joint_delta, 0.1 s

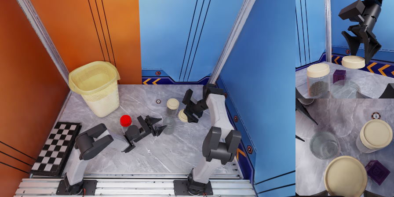R joints -11 100 93 -75 -29 -74, 340 -327 150, 22 46 -86, 90 -43 0, 67. L joints -54 123 55 79 5 -1, 314 -157 122, 50 -85 18, -86 -51 0, 51. Camera -126 -67 881, 64 0 -77, 0 -100 0

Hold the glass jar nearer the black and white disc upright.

R500500500500500500490 L500513493485490498499
